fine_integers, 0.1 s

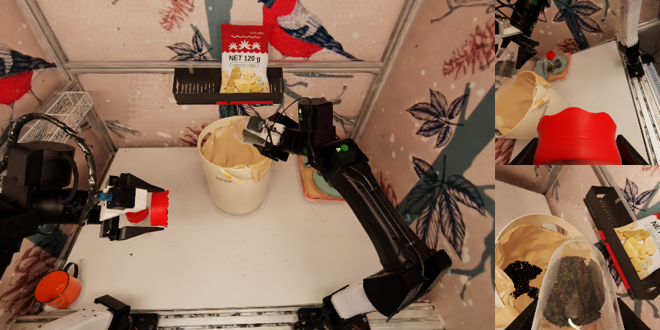R 377 -101 404, 70 60 -39, 68 -36 64, 65. L 131 124 431, 24 -84 -48, -91 -2 -42, 66. Camera -127 -40 841, 67 -3 -74, -3 -100 1
37678,-10120,40437,19166,17525,17119,6510,13087,12364,43060,15092,-18772,13177,6600

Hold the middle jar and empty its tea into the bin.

37994,-10385,38756,19066,19077,14268,2494,13109,12354,43046,15081,-18759,13168,2556
